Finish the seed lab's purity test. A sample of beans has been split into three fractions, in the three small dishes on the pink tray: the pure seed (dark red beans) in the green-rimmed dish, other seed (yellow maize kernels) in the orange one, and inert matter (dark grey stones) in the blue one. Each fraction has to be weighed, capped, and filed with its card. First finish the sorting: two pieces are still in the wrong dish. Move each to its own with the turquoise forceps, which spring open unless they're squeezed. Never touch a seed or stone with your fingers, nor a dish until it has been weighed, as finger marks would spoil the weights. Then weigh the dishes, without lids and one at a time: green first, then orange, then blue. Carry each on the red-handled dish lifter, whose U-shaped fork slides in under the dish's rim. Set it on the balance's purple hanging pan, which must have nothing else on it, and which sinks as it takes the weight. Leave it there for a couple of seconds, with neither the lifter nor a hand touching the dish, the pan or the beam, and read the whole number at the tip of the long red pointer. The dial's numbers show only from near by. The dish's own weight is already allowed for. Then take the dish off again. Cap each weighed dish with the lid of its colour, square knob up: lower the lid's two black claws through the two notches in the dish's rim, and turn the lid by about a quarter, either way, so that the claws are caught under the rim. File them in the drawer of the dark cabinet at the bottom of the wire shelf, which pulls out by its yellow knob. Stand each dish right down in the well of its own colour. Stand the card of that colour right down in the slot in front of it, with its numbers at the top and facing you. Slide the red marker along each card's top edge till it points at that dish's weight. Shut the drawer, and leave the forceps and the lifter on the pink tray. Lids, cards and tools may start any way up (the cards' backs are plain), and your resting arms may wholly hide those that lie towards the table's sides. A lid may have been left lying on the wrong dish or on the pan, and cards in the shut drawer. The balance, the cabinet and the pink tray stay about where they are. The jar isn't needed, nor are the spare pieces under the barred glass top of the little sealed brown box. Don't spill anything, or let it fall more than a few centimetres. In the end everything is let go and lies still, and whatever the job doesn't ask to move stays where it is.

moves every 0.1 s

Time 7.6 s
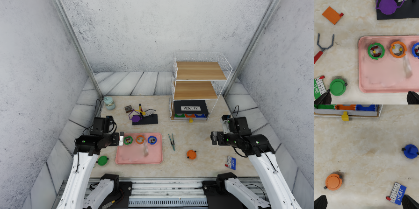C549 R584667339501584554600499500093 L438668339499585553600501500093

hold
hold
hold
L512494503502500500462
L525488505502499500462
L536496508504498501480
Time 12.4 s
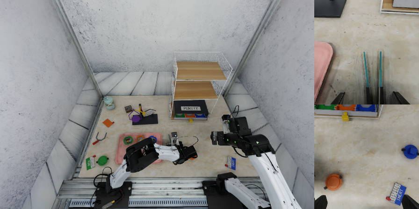C549 R584667340501584555600499500093 L523720357486557581599504513055

L507504508500499498500
L508502506
L508503505501500497500
L506503503501500497500
L505503503
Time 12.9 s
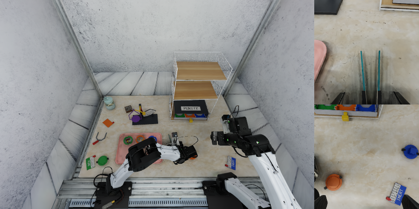C549 R584667340501584555600499500093 L524722358486557581599504514055

L503504502
L502503502
L501502502
L501502501500500499483
L500502501500500500483
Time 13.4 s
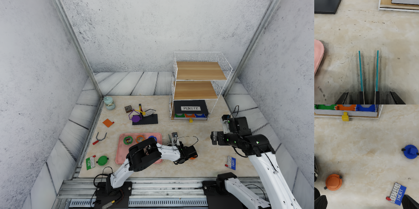C549 R584667340501584555600499500093 L525723358487557581599503514043

L500502501499500500491
L500502501
hold
hold
L500502500499500500470
L500502500499500500470
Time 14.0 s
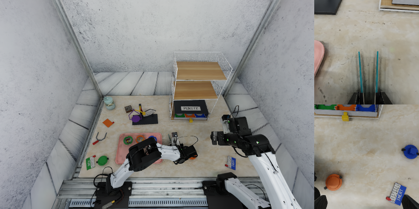C549 R584667340501584555600499500093 L524723358487557581599503514017

L501502500499500500485
L502502499
L502502499
L502502499
L502502499
L502501499
L501502499
